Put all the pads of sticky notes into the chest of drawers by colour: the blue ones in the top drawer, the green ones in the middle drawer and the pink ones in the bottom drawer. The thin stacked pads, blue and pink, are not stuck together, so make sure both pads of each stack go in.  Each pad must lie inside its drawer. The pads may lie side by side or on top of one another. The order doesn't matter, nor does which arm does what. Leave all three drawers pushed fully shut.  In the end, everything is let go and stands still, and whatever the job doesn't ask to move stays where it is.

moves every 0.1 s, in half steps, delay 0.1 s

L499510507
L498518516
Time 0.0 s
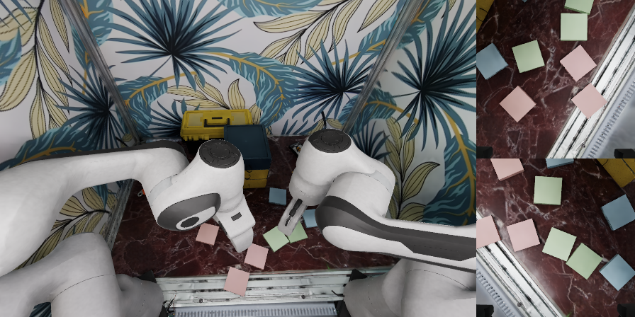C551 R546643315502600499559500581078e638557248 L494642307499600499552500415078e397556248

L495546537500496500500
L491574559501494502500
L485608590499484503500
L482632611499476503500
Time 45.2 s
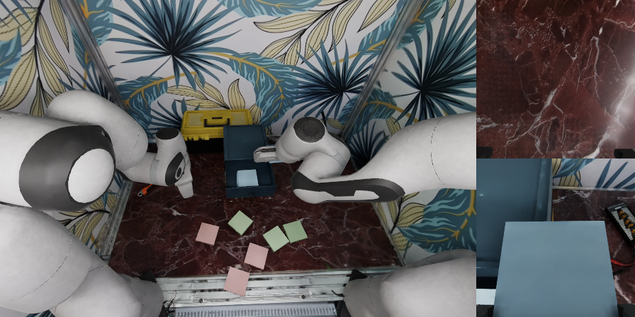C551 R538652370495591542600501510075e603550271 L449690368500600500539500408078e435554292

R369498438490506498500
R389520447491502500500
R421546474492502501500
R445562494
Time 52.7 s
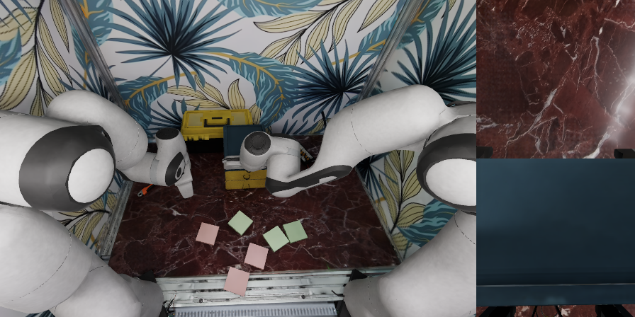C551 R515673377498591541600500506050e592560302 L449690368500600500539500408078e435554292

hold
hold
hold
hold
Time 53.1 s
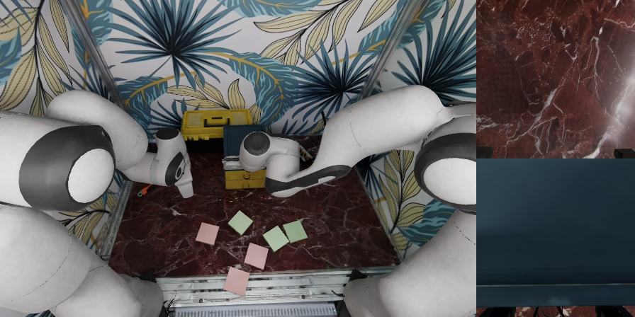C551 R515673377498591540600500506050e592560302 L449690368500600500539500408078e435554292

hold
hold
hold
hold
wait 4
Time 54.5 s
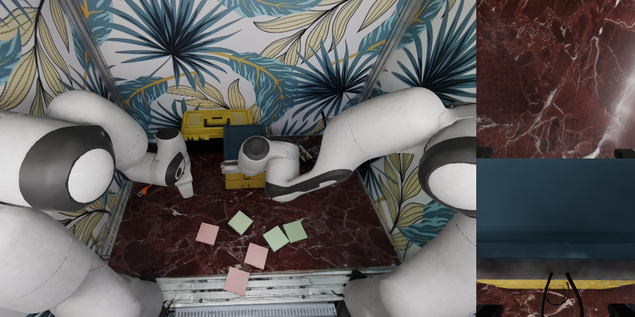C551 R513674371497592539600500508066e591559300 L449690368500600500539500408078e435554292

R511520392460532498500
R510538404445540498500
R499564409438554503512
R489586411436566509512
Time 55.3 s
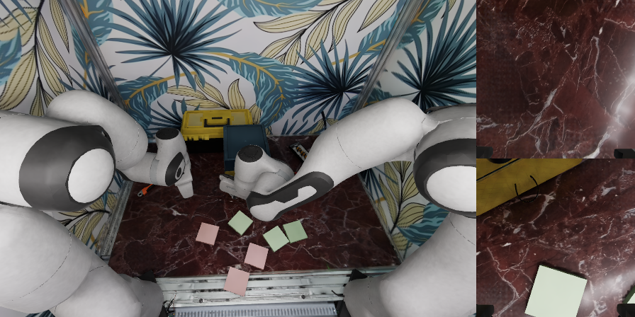C551 R510690345498600499590502457077e587562302 L449690368500600500539500408078e435554292

R479612452502546495500e414550518
R484608468504532494500e409550508
R488586483502520495500
R490566493501512497500
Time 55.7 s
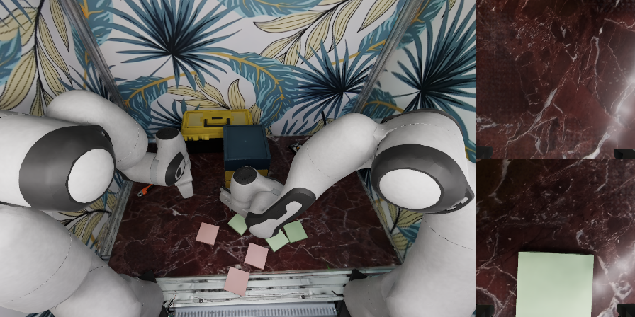C551 R507706338499600500579501439077e577568307 L449690368500600500539500408078e435554292

R494542501499508498500
R497524503500506500500e478514501
R496512502e486508498
R497508497
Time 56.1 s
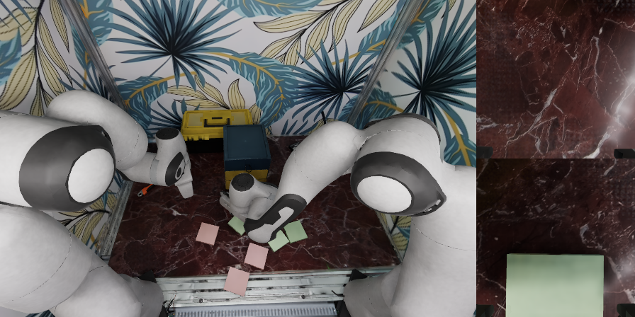C551 R507712338500600501578500437077e572572307 L449690368500600500539500408078e435554292

R495506494
R497506493497506499500
R498506495
R498506495
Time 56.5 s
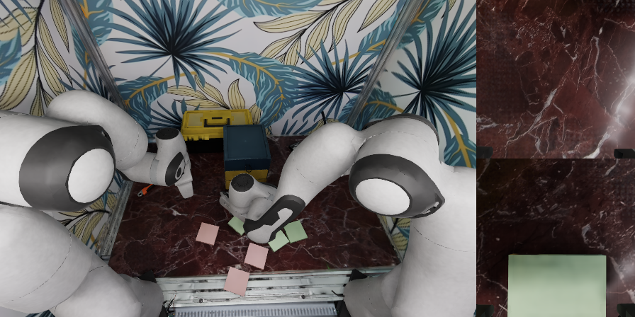C551 R507712338500600501577501436077e571572307 L449690368500600500539500408078e435554292

R498504496
hold
hold
hold
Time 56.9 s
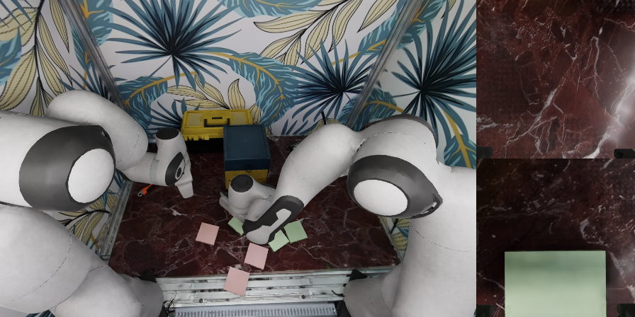C551 R506713337500600500576500435077e570572307 L449690368500600500539500408078e435554292

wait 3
R502502499
R503506501
R502510499
R502512499e481504487
R500512500e477504482
R497510499
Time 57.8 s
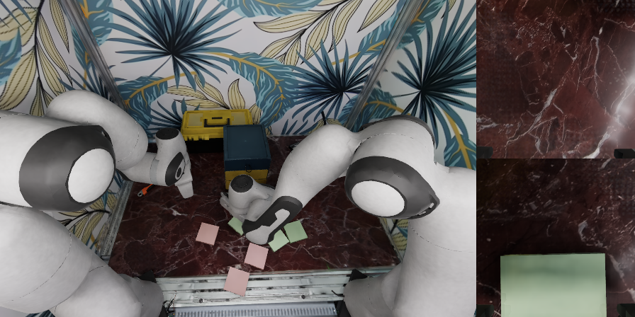C551 R507714337501600500575499434077e569573306 L449690368500600500539500408078e435554292

R496506500
R497504503
R501502506
R501502506
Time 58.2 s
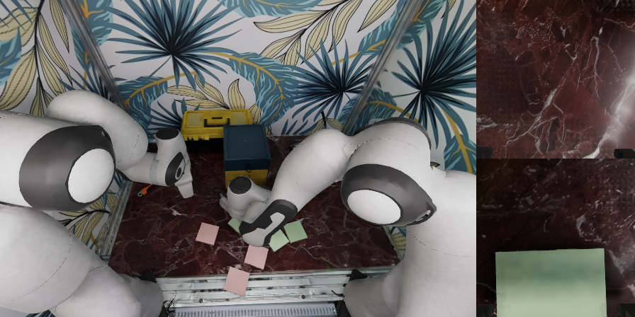C551 R507715337502600500575499433077e567573304 L449690368500600500539500408078e435554292

R500502504
hold
R499504498
R499504498
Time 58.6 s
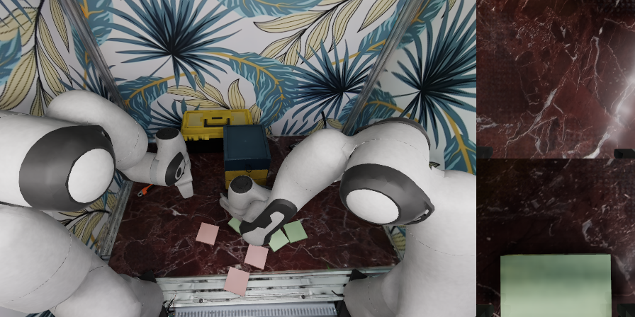C551 R507715338501600500576500435077e567573305 L449690368500600500539500408078e435554292

R501506497
R502506499e488502488
R500506500e485502485
R499506498
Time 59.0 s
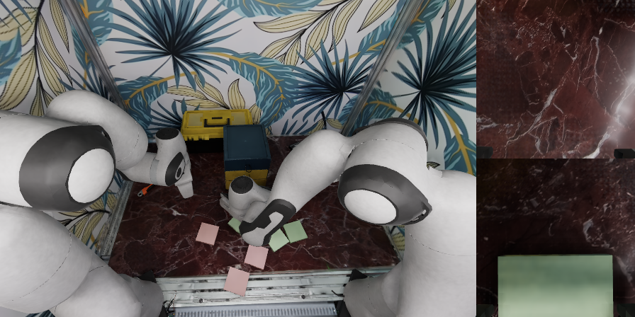C551 R507716338500600500576500435077e566574305 L449690368500600500539500408078e435554292

R498506496
R498508496
R499506498
R500504500
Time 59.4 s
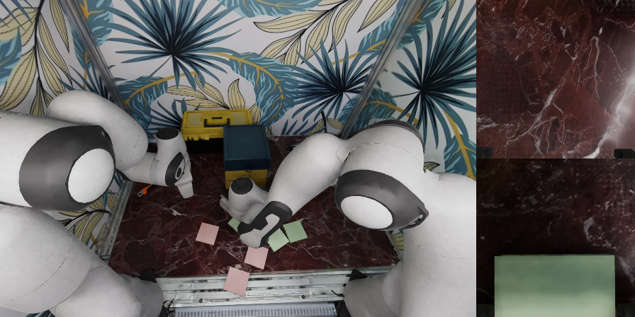C551 R507717337500600500576500435077e565574303 L449690368500600500539500408078e435554292

hold
Re491500491
R497500499500502500492e493500490
R497500499500500500492
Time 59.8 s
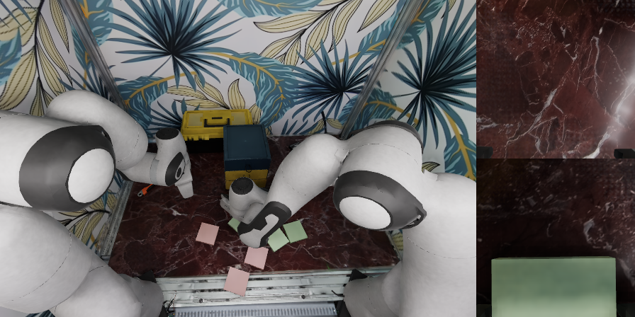C551 R507717338500600500576500435075e564575303 L449690368500600500539500408078e435554292

hold
hold
hold
R501488502
R500474500
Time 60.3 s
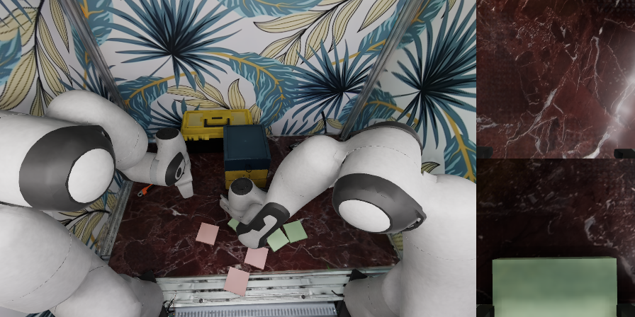C551 R507717337500600500576500435073e564575302 L449690368500600500539500408078e435554292

R504446500
R511420500500498500500
R538404503499488498500 L513498499500498500471
R567398503498480496500 L527498497500498500471
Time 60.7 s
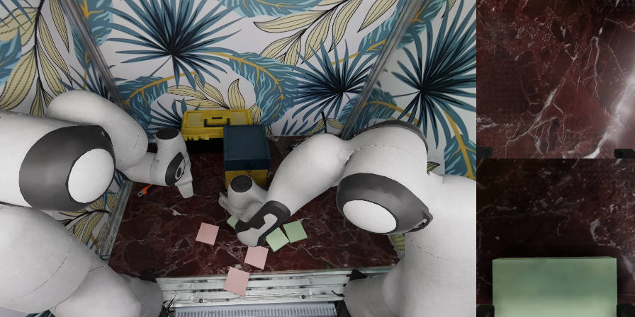C551 R505713339499600501577501436073e566572301 L449690368500600500539500408070e435554292

R618412509498466496500 L560498491496490506486
R657428513498454496500 L590496486494482511508
R691446520498446496500 L616492475488460518500
R708458524499442498500 L629490469483438521500
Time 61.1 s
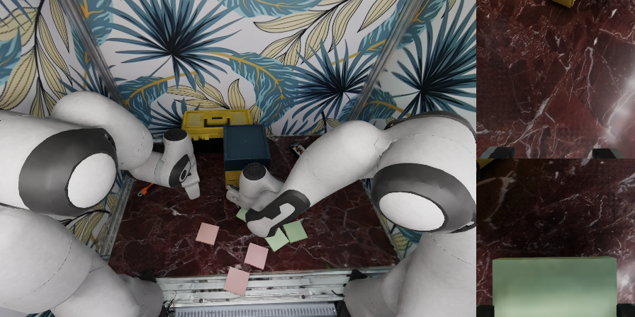C551 R519703343500600501587500450073e576564299 L456690366497600499545501411049e437554291

R709464527500442500500 L633490474496420506500
R706468529501444502500 L630492482510408489500
R699470530501446502500 L616498490529410476500
R694470532501450502500 L606500497540414467500
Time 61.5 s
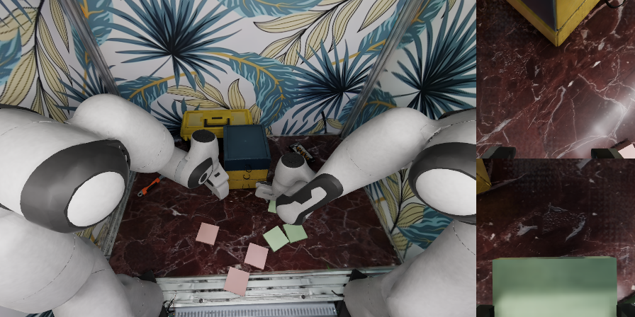C551 R549700351501600500597499477073e590559298 L476688362497600499575502433048e442554290

R682470531501456502500 L583504496545428469500
R673470530501462502500 L567504494544438472500
R648470522502472499500 L552504499543450479500
R623470515502480499500 L545502502543458483500
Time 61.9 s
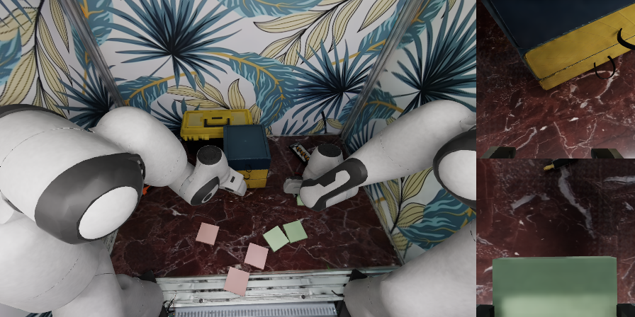C551 R577698359500600500600500499073e601556297 L489688362508597524593502464048e449556288

R585474504500488500500 L552502508554458485500e678564399
R557478495499492498500 L561502514569454487500e723606351
R529482487 L572500518579452491500e745656302
R514486483 L579498524588454496500e741710259
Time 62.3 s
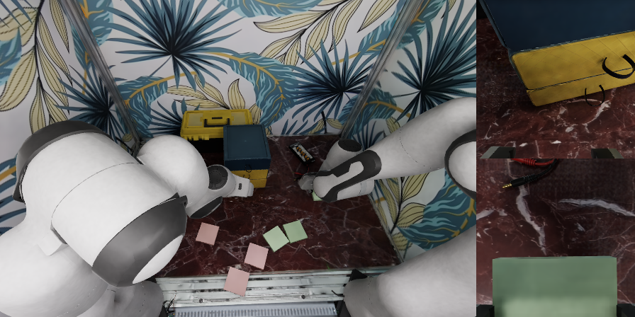C551 R591696363500600501600500505073e605555295 L496688361509589545599498484048e466562277

R509488481 L588498525581464501500
R509488481 L586500532571472508500
R509488481 L563502538552480510500
R507488482 L548502538535486509500
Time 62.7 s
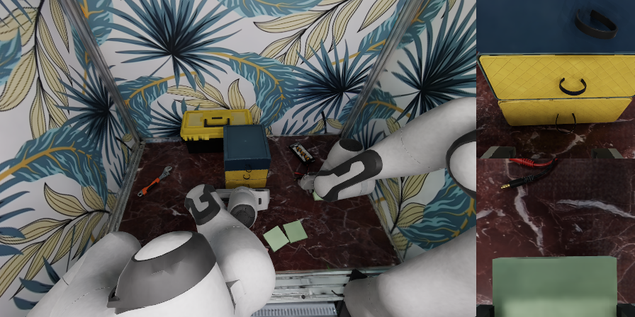C551 R591696363500600501600500505073e605555295 L510688360501569572600498500048e490583249

R508488483 L525500532519488504500
R506490489 L510498526510490502500
R504494494 L497498519503490501500
L494502511500490500500
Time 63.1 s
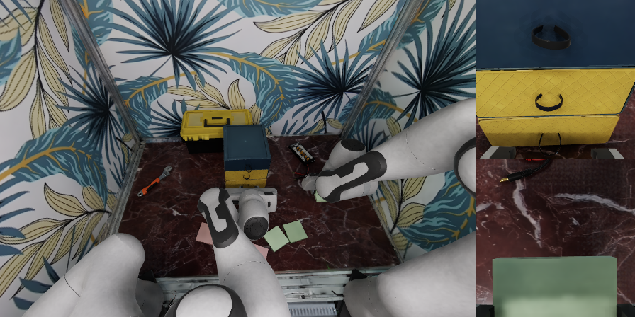C551 R592695361500600500600500506073e606554293 L515688363499560580600500501048e495598238

L494504507497490499500
R496504502 L496506506497490499500
R496504502 L497506503497492499500
R497504503 L499504503
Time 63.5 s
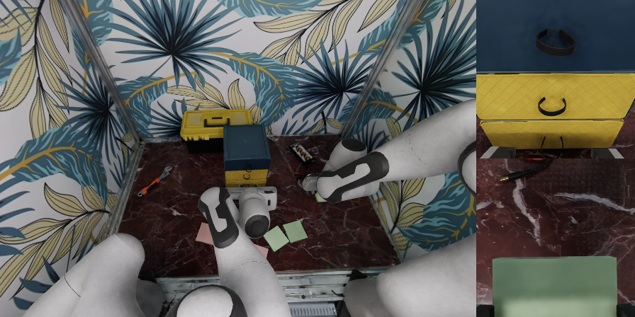C551 R592694361501600500600499506073e606553291 L514687364497560580600500504048e496598238

R499504503
R499504503
R499504503
R499504503
